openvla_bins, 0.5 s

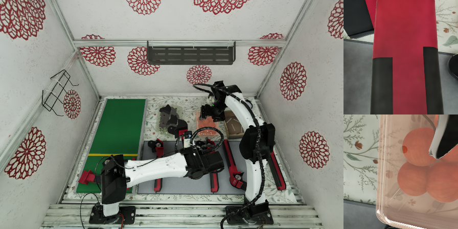R 199 26 935, -25 51 83, 97 15 20, 79. L 74 167 773, -6 -16 99, 99 -12 4, 35. Camera 892, -1 -63 -77

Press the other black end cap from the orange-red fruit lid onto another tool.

154 108 143 146 127 117 215 103 94 121 117 127 125 0
